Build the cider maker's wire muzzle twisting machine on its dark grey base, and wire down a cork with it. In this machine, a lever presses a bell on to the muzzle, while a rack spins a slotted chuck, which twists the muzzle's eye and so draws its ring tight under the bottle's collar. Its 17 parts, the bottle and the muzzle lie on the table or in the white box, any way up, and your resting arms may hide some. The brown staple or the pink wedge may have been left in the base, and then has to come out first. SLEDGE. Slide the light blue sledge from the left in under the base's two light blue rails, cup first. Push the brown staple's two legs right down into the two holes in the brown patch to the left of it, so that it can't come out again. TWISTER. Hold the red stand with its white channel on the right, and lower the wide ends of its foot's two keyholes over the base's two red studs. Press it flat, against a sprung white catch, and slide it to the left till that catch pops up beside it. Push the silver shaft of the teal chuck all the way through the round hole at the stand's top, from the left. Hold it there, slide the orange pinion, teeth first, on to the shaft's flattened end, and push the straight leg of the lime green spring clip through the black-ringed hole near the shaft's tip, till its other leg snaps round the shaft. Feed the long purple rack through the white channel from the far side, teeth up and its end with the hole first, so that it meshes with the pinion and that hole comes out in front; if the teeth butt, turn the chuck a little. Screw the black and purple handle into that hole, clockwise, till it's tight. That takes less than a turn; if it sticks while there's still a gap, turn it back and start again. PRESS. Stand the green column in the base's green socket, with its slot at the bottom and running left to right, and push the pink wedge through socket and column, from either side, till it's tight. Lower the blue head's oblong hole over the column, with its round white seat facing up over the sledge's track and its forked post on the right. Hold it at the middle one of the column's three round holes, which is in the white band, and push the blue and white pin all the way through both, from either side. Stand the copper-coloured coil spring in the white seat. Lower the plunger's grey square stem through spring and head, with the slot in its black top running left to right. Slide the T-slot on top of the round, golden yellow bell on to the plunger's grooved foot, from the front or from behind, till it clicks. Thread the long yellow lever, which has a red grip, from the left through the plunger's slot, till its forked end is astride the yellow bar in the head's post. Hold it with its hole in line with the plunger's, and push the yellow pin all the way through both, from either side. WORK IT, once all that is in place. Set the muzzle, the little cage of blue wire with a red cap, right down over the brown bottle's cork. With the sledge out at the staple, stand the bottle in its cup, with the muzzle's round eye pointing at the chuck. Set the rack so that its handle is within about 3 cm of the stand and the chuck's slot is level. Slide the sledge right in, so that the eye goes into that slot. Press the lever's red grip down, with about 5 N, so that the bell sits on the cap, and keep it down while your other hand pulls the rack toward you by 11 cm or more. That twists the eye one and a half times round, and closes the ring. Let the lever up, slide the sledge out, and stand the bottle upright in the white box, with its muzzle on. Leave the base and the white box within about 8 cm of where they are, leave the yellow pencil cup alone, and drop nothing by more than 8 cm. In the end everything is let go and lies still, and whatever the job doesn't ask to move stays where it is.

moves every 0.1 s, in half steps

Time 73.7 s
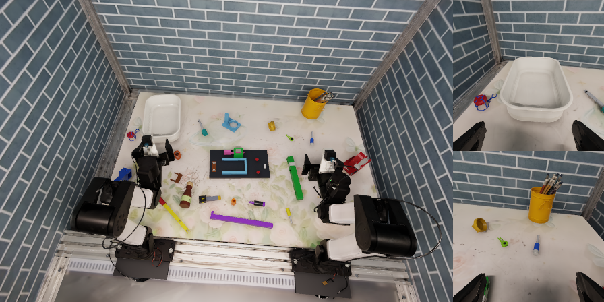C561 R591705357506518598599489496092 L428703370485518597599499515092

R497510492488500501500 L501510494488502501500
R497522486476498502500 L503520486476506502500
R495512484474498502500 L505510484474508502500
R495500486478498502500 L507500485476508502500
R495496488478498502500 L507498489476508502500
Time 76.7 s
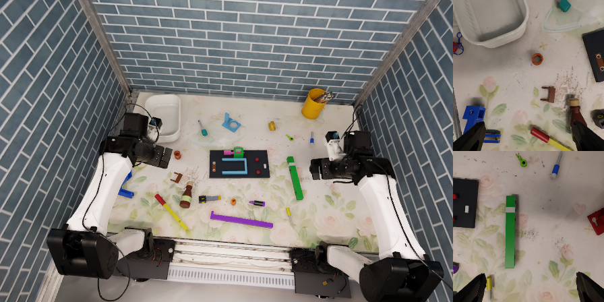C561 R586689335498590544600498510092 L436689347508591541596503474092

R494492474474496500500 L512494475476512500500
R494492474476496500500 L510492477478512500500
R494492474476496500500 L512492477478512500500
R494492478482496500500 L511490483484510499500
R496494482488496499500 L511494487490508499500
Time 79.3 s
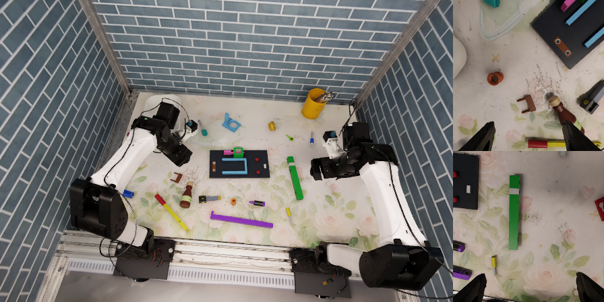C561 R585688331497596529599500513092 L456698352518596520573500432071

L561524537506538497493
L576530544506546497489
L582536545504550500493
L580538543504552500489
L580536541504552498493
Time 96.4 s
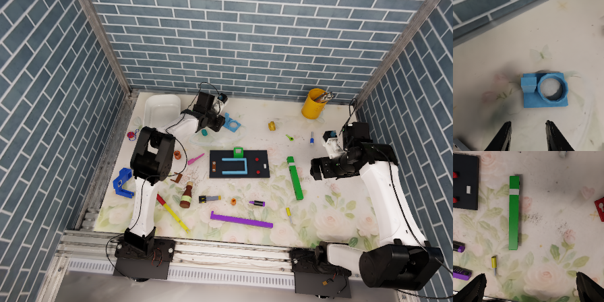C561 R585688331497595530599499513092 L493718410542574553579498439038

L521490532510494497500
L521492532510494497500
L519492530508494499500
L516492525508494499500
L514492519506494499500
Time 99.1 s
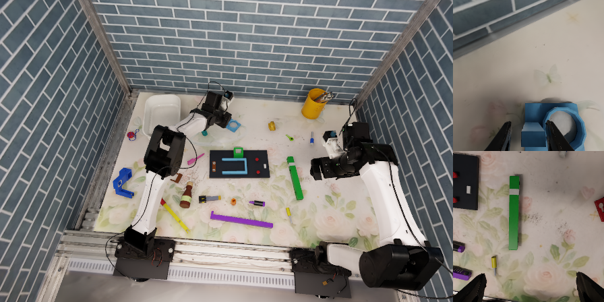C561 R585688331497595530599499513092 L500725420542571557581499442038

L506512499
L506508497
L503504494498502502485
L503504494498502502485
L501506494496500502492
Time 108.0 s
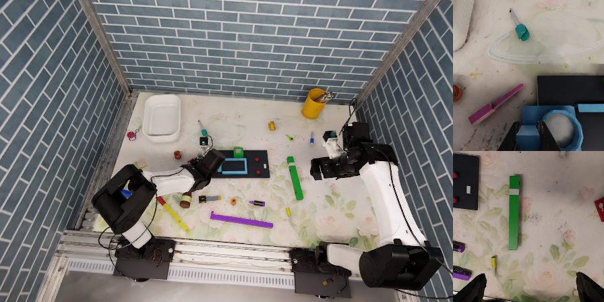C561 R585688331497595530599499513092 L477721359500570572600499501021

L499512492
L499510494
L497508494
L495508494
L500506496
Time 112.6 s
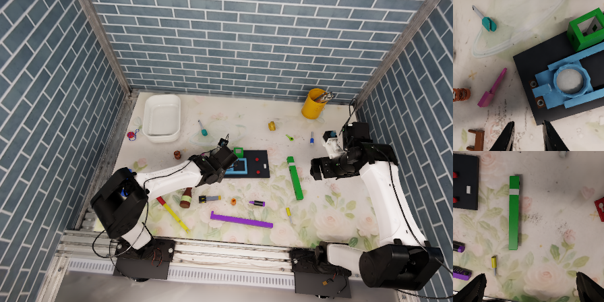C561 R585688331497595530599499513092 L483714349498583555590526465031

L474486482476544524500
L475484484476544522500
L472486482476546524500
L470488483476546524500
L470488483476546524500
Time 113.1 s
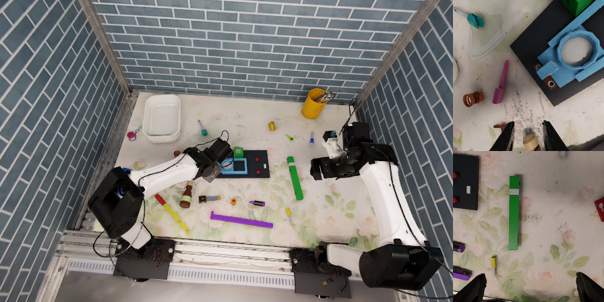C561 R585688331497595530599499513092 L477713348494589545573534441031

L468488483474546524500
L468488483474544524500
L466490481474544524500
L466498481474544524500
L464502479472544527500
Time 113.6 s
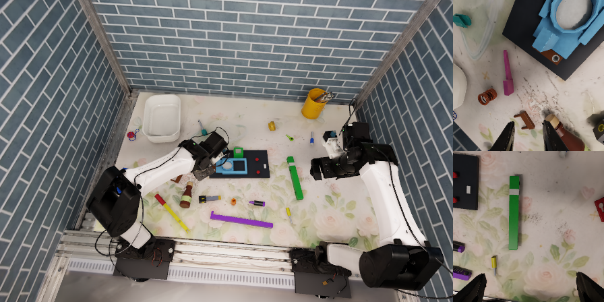C561 R585688331497595530599499513092 L471710347488593536549537421031

L464504481472544527500
L464506483472544527500
L464510483472542529500
L465512485472542529500
L467512487474542528505
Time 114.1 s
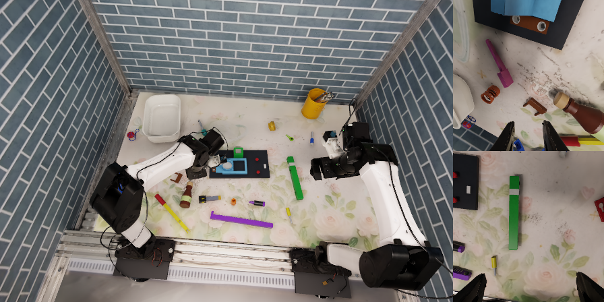C561 R585688331497595530599499513092 L465711346479594527521531407032

L465512489474540528505
L465514489476540528509
L467518489476538528507
L467520489476536526510
L467524489476534526506
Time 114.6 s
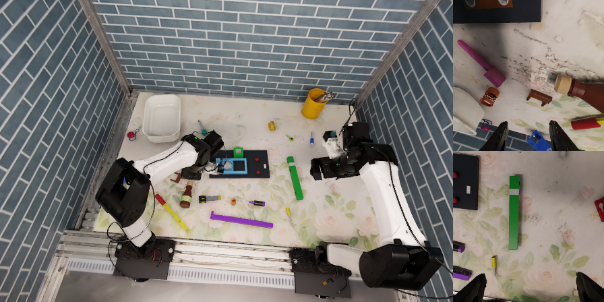C561 R585688331497595530599499513092 L461714346469592523493522403046

L469528487476536528509
L471528484476534528506
L474524482480526522500
L476524480479522518505
L476524480481520516505
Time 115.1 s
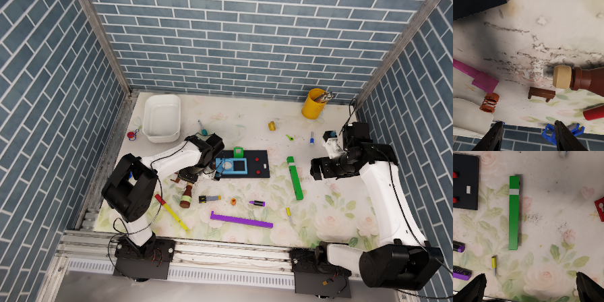C561 R585688331497595530599499513092 L458717346461589522474512404056

L476526480481518518500
L476526478481518518500
L478526480481516516500
L480522482485514513500
L486518483487508509500
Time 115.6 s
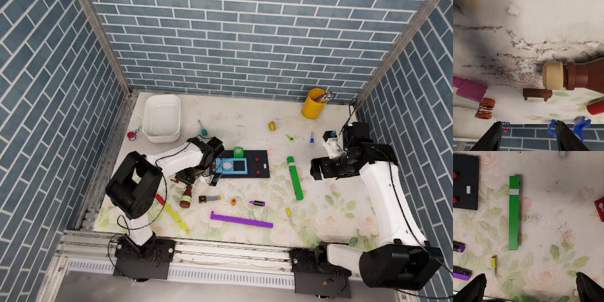C561 R585688331497595530599499513092 L456720346455587520465504406058

L488514483490504505500
L490512483490502503500
L490510483492502503500
L490510483492502503500
L493508485492500501500
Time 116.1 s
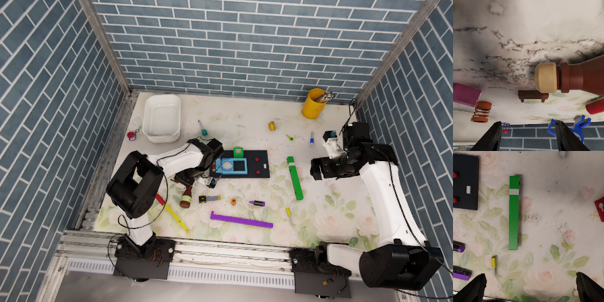C561 R585688331497595530599499513092 L455721345454587519463501407058

L497504490
L499502492
L499502492
L499502494
L497500494
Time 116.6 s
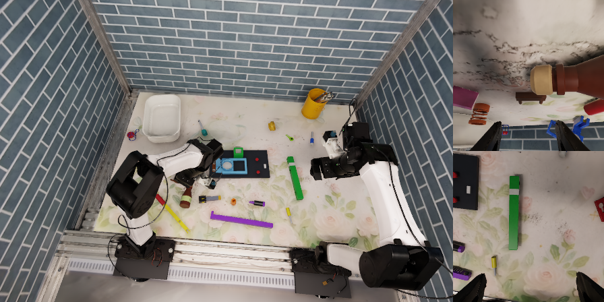C561 R585688331497595530599499513092 L455721344454587518463500407058

L498500496
hold
hold
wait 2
L495516510504500498500
L489530517506500495500
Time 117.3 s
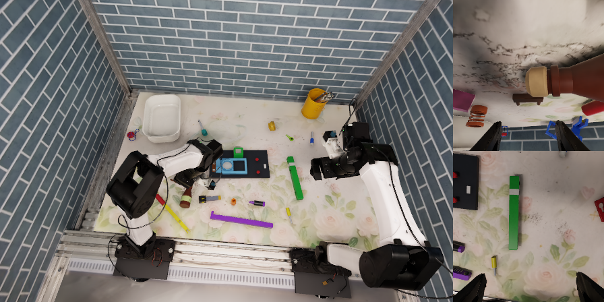C561 R585688331497595530599499513092 L454723343454587517463498407058

L490534523507500493500
L490532527509500493500
L494528527509500493500
L494526523508500495500
L496520520506500495500
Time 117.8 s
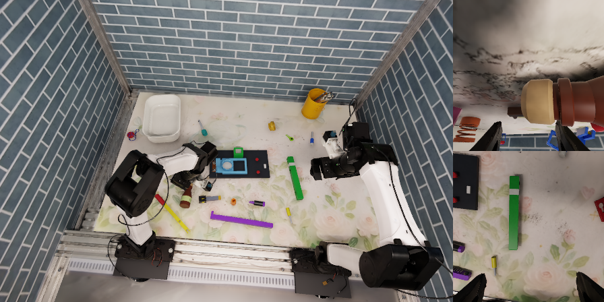C561 R585688331497595530599499513092 L451728344456588518463500407058

L495516516
L495516512502498500500
L493518509
L491520509
L491516509
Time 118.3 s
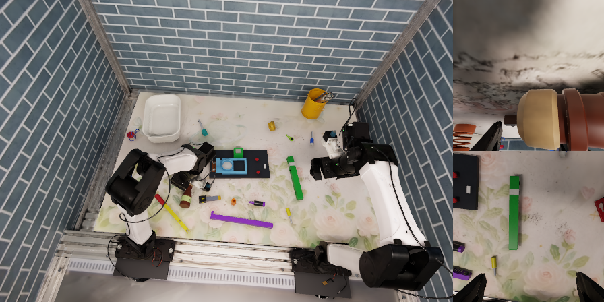C561 R585688331497595530599499513092 L449731344455588517463499407058

L495512508
L499508512
L501504512504498500489
L501504512502498500489
L501504510502498500494
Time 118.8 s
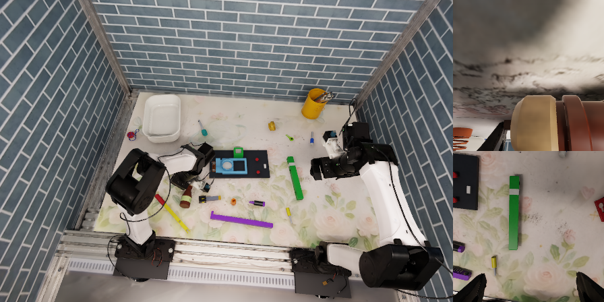C561 R585688331497595530599499513092 L449732344455588516463499407048

L501502510
L503498512
L503496510
L503496508504500500484
L503496506502500500484
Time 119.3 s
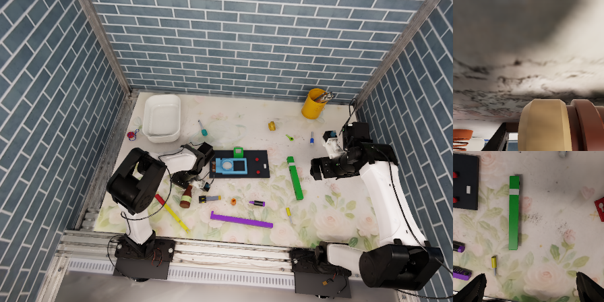C561 R585688331497595530599499513092 L449732345455588517464500407042

L502498504502500500490
L500498504502500500491
L500498502500500500491
hold
hold
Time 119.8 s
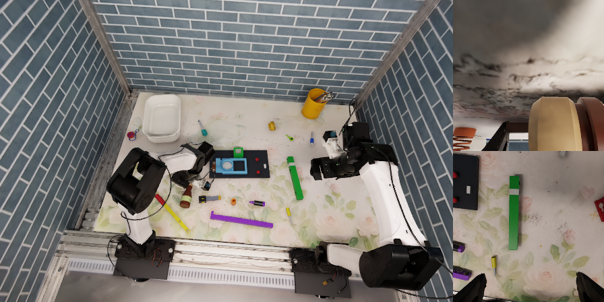C561 R585688331497595530599499513092 L449732346456588518464501407041

hold
L498500498
L498500496
L498500496
L498500498
L498500496
L498500498
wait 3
L497480494498500500490
L497460488494500501490
L507450491493500491490
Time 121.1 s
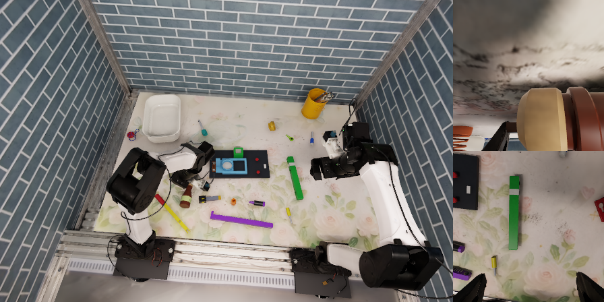C561 R585688331497595530599499513092 L448730345455588515464497407041

L520446498494498480490
L534450503495496462490
L545458504492494453490
L549466504491492447490
L553470505491492445490
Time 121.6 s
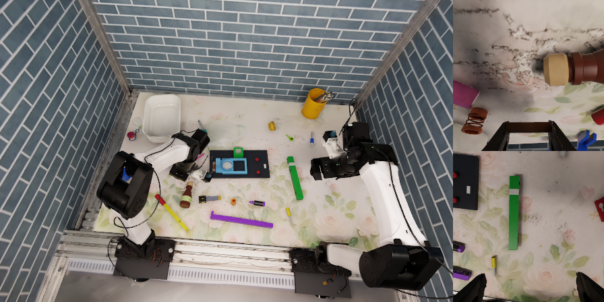C561 R585688331497595530599499513092 L452723347472595510469501405041

L557474505493494442490
L561474507493494440490
L567474512495494438490
L574472518496494434490
L578472521498492434490
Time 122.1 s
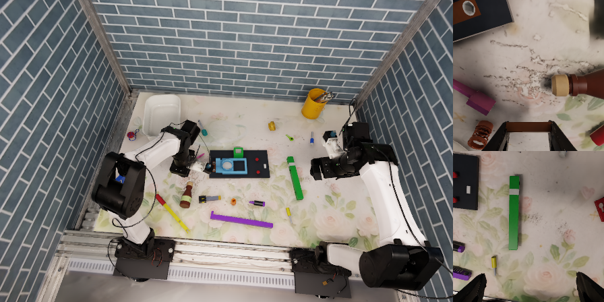C561 R585688331497595530599499513092 L459721348500600502477502403041

L580472525498492432490
L585472529500492432490
L585474531500492432490
L585476531498492432490
L583480529496492432490
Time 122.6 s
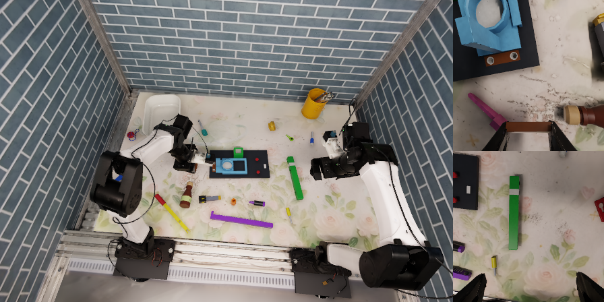C561 R585688331497595530599499513092 L468719351532595500484505401041

L579480529496492430490
L577478527496492430490
L572478524496492432490
L570480518494492434490
L563480515492492434490
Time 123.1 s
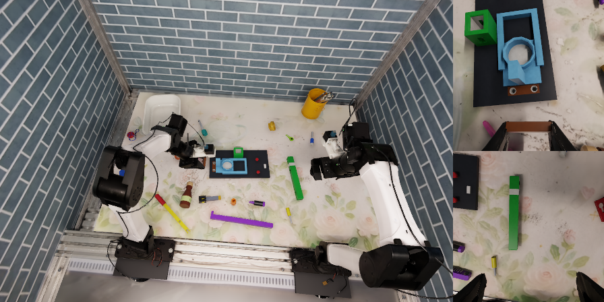C561 R585688331497595530599499513092 L478719356561580500493505400041

L560476517494494436490
L552478516495494438490
L547480512495494442490
L541484506496496450490
L537486505496498456490
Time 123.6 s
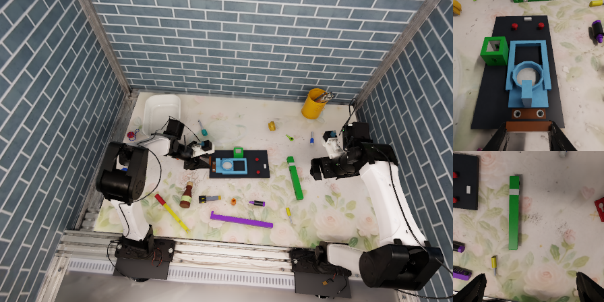C561 R585688331497595530599499513092 L483720358579562500501500400041

L531488505499500464490
L524492504501500470490
L518492500502502476490
L516494499502502482490
L514496497503504484490
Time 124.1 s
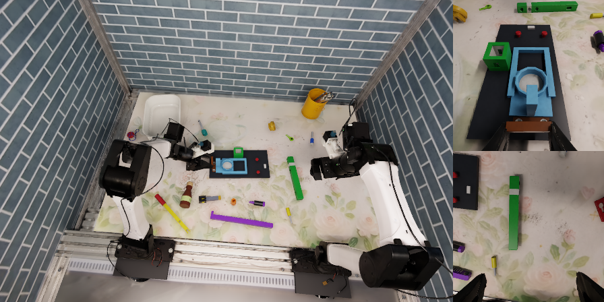C561 R585688331497595530599499513092 L485722359583555501503499400041

L514500495501504486490
L511502493501504486490
L511498493501504486490
L511492493501504486490
L512488495503504486490
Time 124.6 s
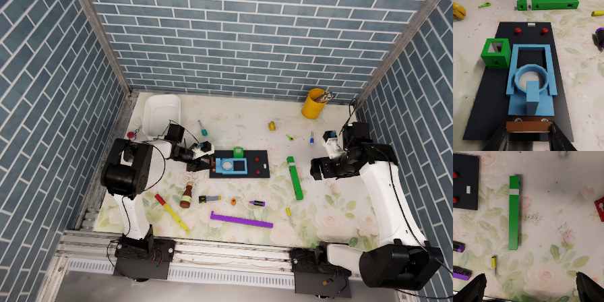C561 R585688331497595530599499513092 L485724359583555501503498400041

L511488493501504486490
L511488493501504486490
L511488493501504486490
L509490493501504488490
L508490497501502492490
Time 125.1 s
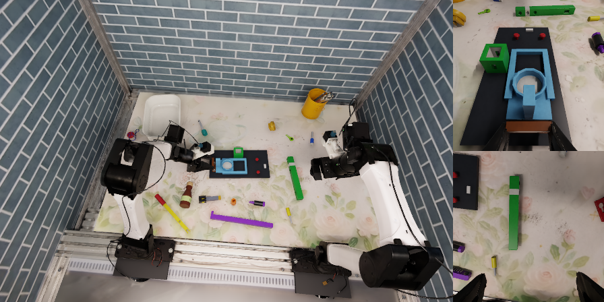C561 R585688331497595530599499513092 L486723358586552501502498400041

L504492498
L502496500
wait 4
L502502500502500504490
L504504500503500506490
L504506500503500506490
L502508500503500506490
L500510502503500506490
L500512502503500506490
L500514502503500506490
L500516502503500506490
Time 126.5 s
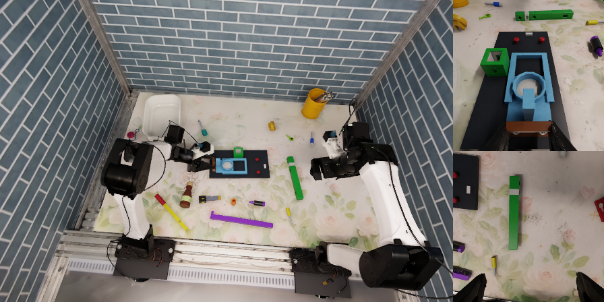C561 R585688331497595530599499513092 L487723358587549500501499400041

L500520502
L500524500501500506490
L500522500501500506490
L500518500
L500514500
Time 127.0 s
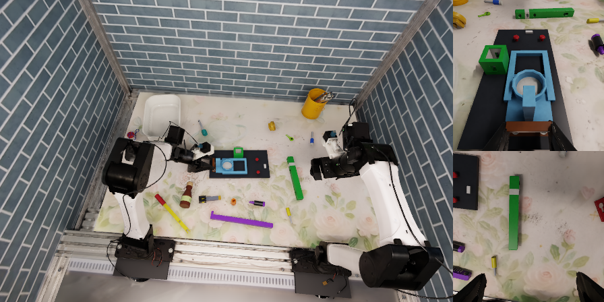C561 R585688331497595530599499513092 L487724358587550500501499400041

L500512500
L500512500
L502510500
L500508500
L498504502
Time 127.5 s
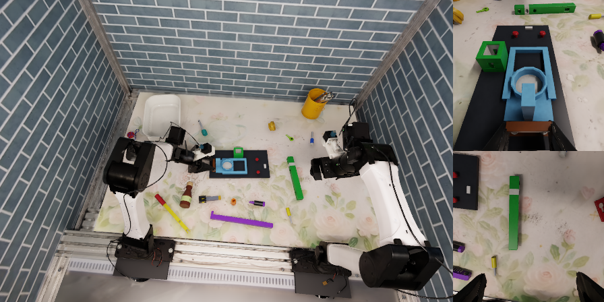C561 R585688331497595530599499513092 L487726358586551500501499400041

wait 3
L500502502
L500506502
L498510500500498502490
L498514500498498502490
L496516498496498504490
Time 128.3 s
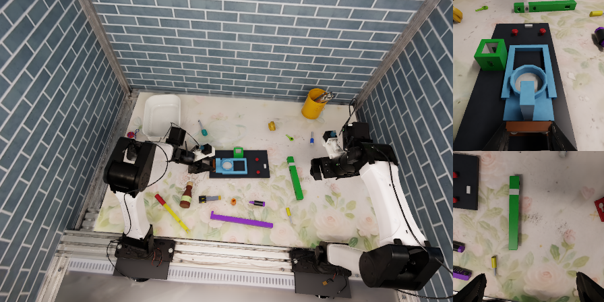C561 R585688331497595530599499513092 L487727358586552501501500400041

L494520497495496506490
L494520495495496506490
L494520495495496506490
L494520495495496506490
L494520495493498507490
L494520495493498507490
L494520495495498506490
L494520495495498506490
L494518495495498506490
L494518495495498506490
L494518495495498506490
L494518495495498506490
L494518495495498506490
L494518495495498506490
L494518495495498506490
L494518495495498506490
L494518495495498506490
L494510497494498503490
L494502501496500498490
L496500502498500496490
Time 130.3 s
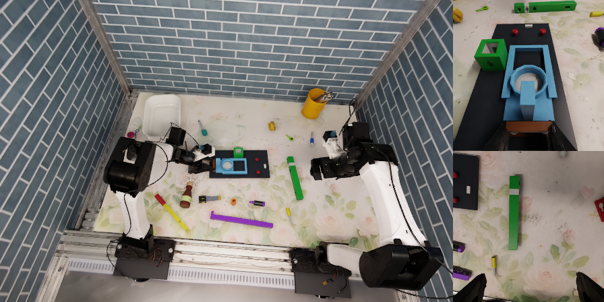C561 R585688331497595530599499513092 L487727358586551501501499400041

L500494502500502496490
L500496502
L500498504
L500504502
L502510498498502502490
L502510498
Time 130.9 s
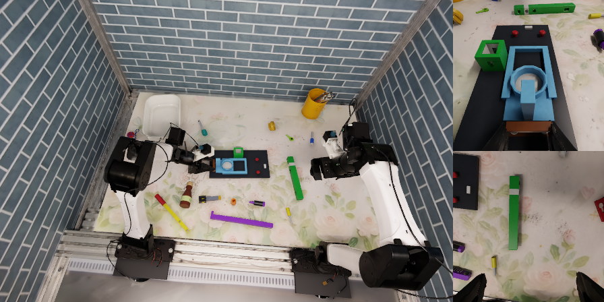C561 R585688331497595530599499513092 L487727358587550500501499400041

L498514496496500504490
L494518497495498508490
L494520495495498508490
L494520495495498508490
L494520495495498508490
L494520495495498508490
L494520495495498508490
L494520495495498508490
L494520495495498508490
L494520495495498508490
L494520495495498508490
L494520495495498508490
L494520495495498508490
L494520495495498508490
L494520495495498508490
L494520495495498508490
L496512496497498506490
L498506498499500506490
L500500500
L502496504502500504490
L502494504504500504490
L502494504508500503490
L500494502506500501490
L498496500506500499490
L496498500500498498490
L494500501494498497490
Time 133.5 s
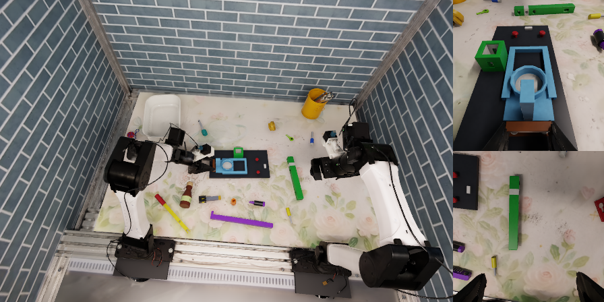C561 R585688331497595530599499513092 L487727358587550500501500400041

L496502500492500501490
L500506498491500507490
L502506500493500509490
L500504502495500510490
L500502504501500512490
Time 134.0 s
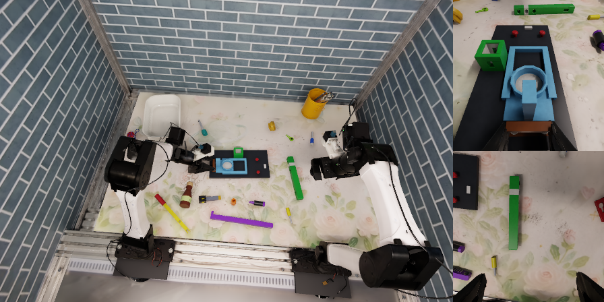C561 R585688331497595530599499513092 L487727358586550499500498400041

L502502504507500513490
L501500506511498509490
L499498506510498505490
L498498504510498501490
L498498502508498499490
